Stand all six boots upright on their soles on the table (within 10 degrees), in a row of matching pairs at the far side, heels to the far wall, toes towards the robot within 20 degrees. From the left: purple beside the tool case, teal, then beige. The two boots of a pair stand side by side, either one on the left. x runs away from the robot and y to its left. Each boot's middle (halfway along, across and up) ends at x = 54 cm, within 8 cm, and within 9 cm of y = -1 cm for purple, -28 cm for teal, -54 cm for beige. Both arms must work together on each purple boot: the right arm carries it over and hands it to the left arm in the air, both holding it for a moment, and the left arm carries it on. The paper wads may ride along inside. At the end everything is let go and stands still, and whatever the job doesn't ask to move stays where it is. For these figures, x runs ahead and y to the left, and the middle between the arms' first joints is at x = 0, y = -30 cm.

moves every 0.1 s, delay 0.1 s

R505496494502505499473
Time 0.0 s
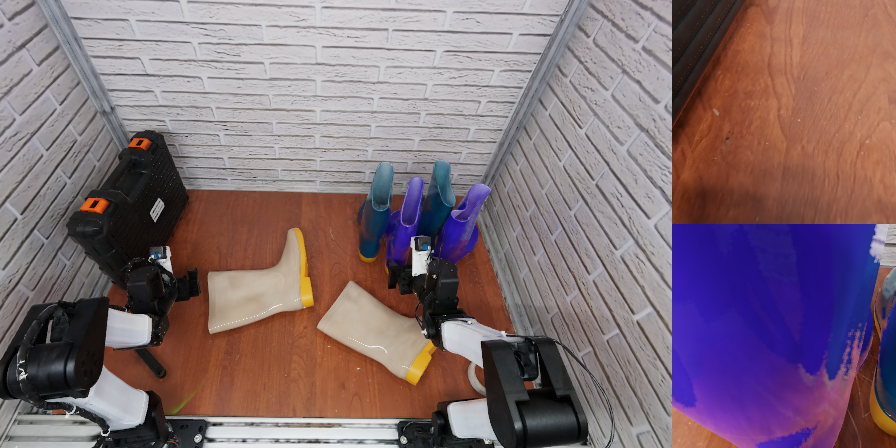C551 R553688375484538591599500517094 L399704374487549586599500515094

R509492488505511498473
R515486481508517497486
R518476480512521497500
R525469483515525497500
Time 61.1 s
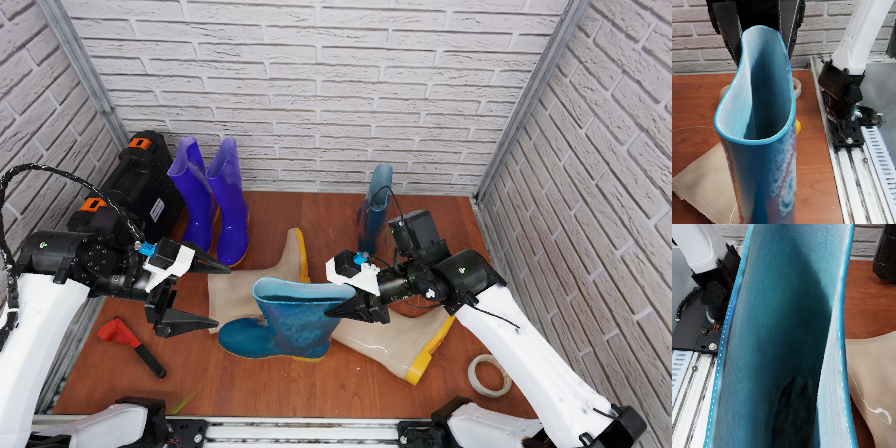C551 R500639318412546492491499600037 L459628316596529497496502400090

R499498499
hold
hold
R500501502
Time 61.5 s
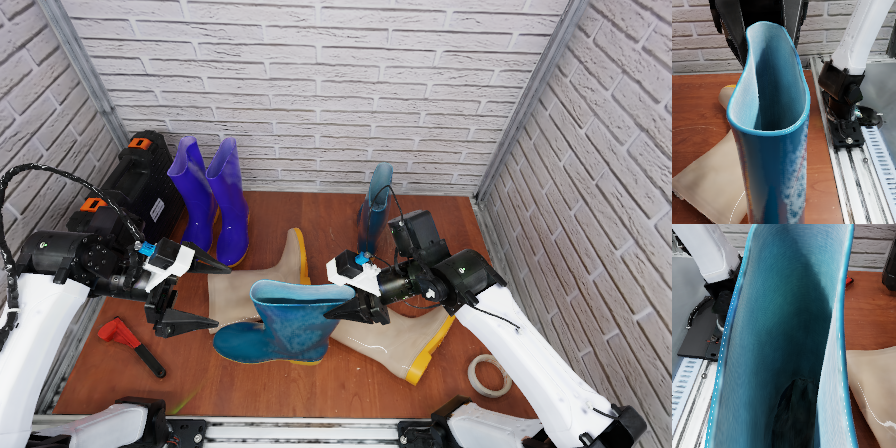C551 R499638317411544490488500599037 L459628316596529497496502400090

R500501502
hold
hold
hold
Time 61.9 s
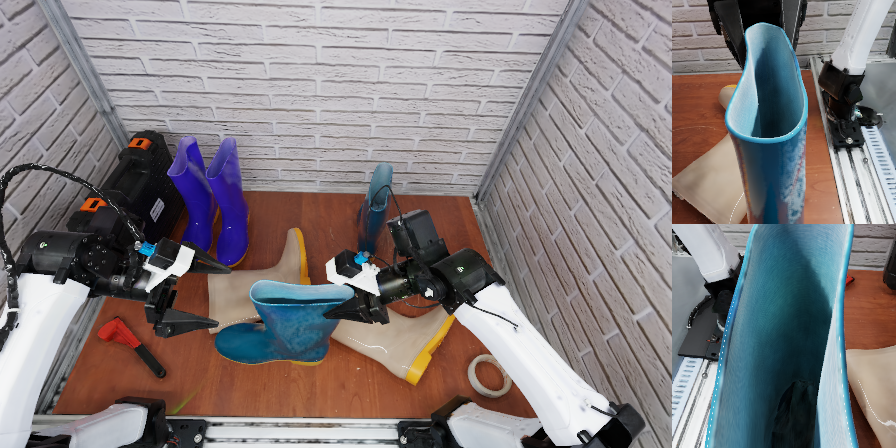C551 R499638317411544489488500599037 L459628316596529497496502400090

hold
hold
hold
hold
hold
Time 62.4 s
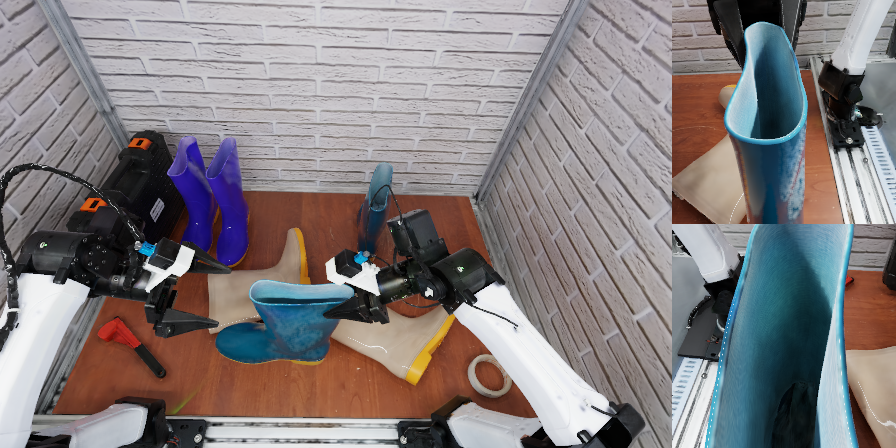C551 R499638317411544489488500599037 L459628316596529497496502400090

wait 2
L505503502500501499500
L510506504499502498500
L514508506499503498500
L516506507500503497500
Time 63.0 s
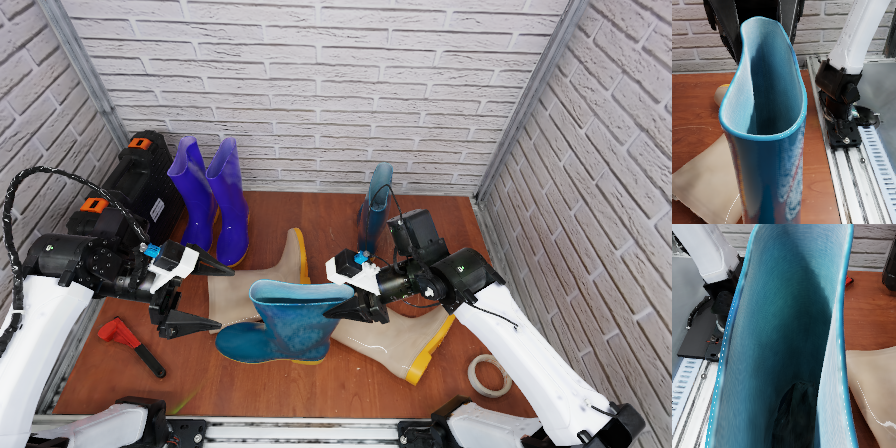C551 R499638317411544490488500599037 L461630316596529495494500400090

L517504508501501497500
L518503507
L519501507502500498500
L519500509503499498500
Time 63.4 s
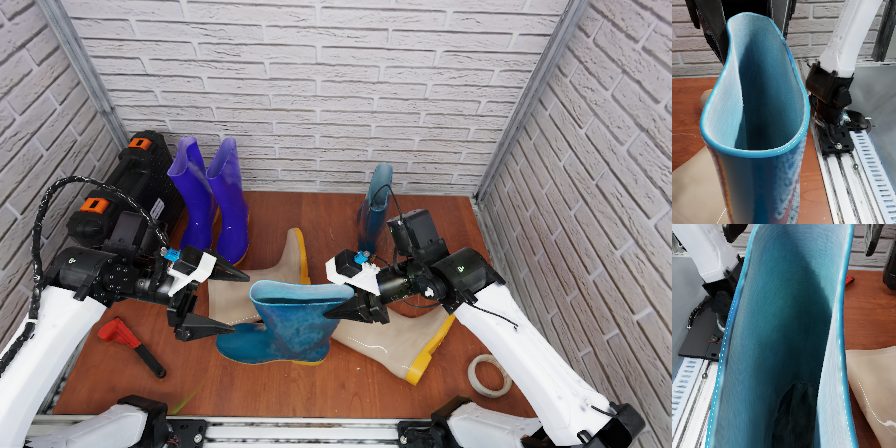C551 R499638317411544489488500599037 L466633315596527490490499400090

L520501511502498499500
L520501510502497499500
L520499509503496499500
L520498509503496499500
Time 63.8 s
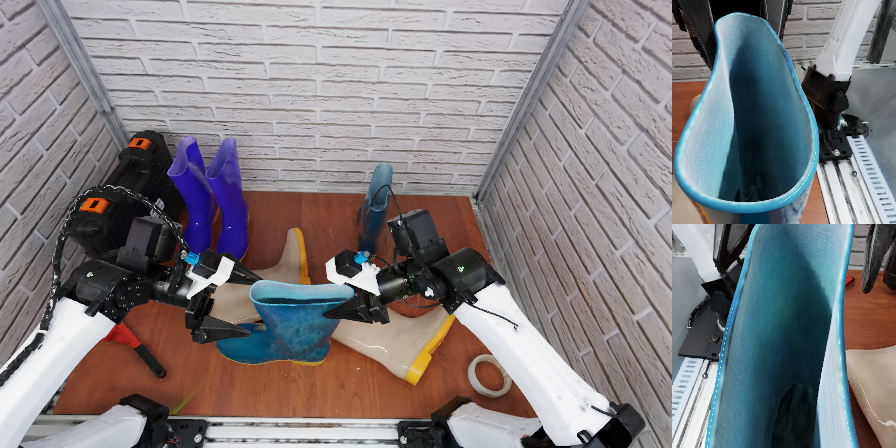C551 R499638317411544489488500599037 L472636315596526488488498401090

L520498510504496499500
L520498510504496499500
L518498510504496499500
L517498510503495499500
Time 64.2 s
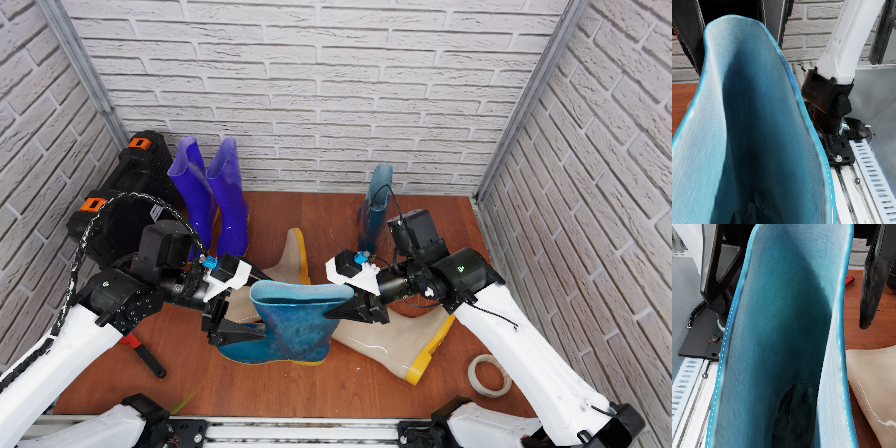C551 R499638317411544489488500599037 L478637314596527487488498401090

L512497510503495499500
L507497510503496499500
L504496510503496499460
L503496509503497499460
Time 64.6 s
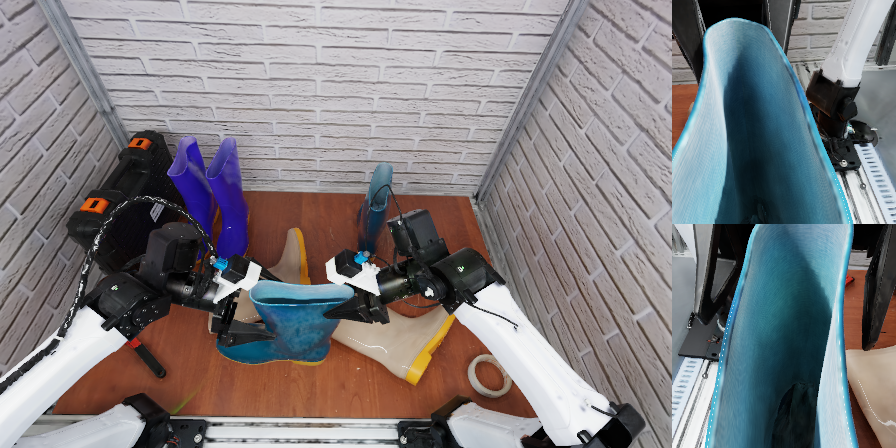C551 R499638317411544489488500599037 L481638314596527489489498401080

L503496508503497499460
L502496505502499498460
L502496504502499498460
L502496503502499498460
